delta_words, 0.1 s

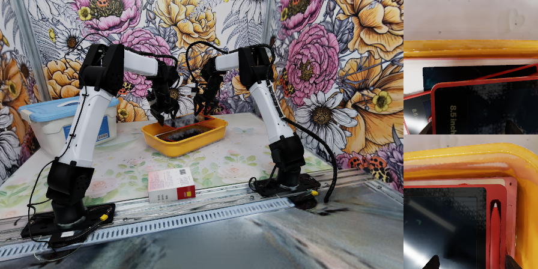R -6 307 996, -38 92 11, 74 23 63, 59. L -153 308 902, 3 93 37, 70 -28 65, 60. Camera 411, 0 39 92, 100 0 0

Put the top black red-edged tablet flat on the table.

R left 5 up 36 near 29 tipnear 2 ccw 2 tipleft 6 close 1 L right 36 up 66 near 6 tipaway 7 cw 3 tipright 6 close 1
